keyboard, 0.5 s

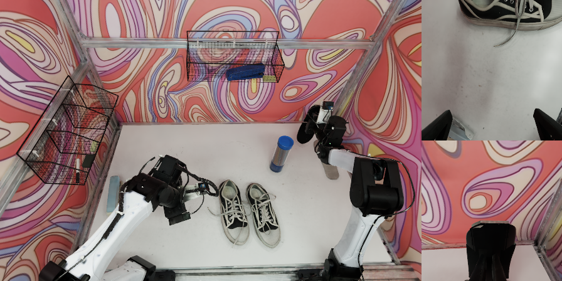R 449 668 722, 5 13 99, 100 0 -5, 5. L -93 716 343, 23 93 29, 28 22 -93, 92. Camera 884, 0 76 65, 100 0 0

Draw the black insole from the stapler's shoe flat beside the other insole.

R> d4 f36 s38 x5
